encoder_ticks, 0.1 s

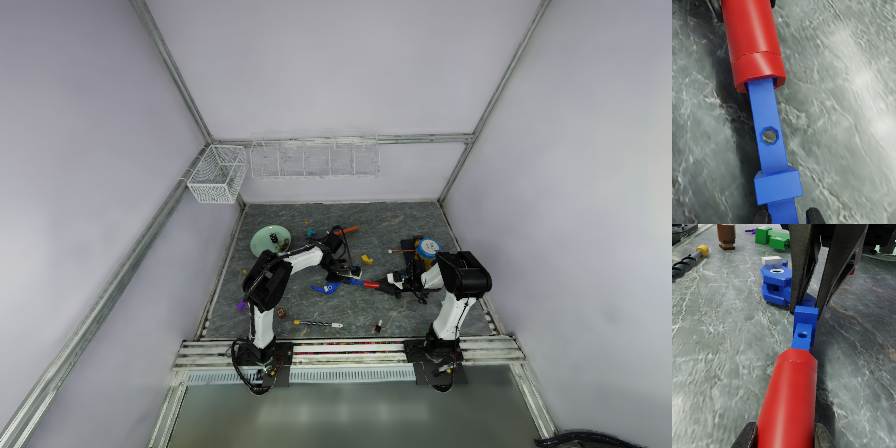R joints 0 110 27 16 -81 -73, 236 -135 29, 6 99 -15, 99 -4 10, 26. L joints -36 112 72 -36 34 72, 260 -5 36, -20 -56 -80, -93 37 -3, 16. Camera -108 38 889, 62 0 -78, -2 -100 -1
2053,3300,2351,2229,1129,1223,26,1634,3327,2868,1638,2430,2866,16

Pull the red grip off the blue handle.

2054,3303,2339,2279,1131,1263,0,1634,3327,2868,1639,2427,2866,0
